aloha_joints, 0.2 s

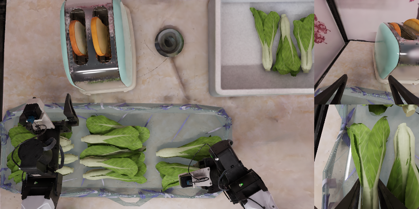R joints 32 91 41 -27 -28 -63, 193 -91 19, -9 51 -86, 99 14 -2, 37. L joints 2 82 32 28 -3 -3, 410 328 145, 93 9 -36, 10 -99 2, 94. Camera 366 10 953, 4 3 -100, 0 -100 -3
[0.029, 1.430, 0.555, 0.495, -0.046, -0.052, 1.00, 0.552, 1.584, 0.709, -0.479, -0.496, -1.102, 0.40]

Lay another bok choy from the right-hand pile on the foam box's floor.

[0.029, 1.430, 0.555, 0.495, -0.046, -0.052, 1.00, 0.563, 1.588, 0.728, -0.527, -0.467, -1.086, 0.29]
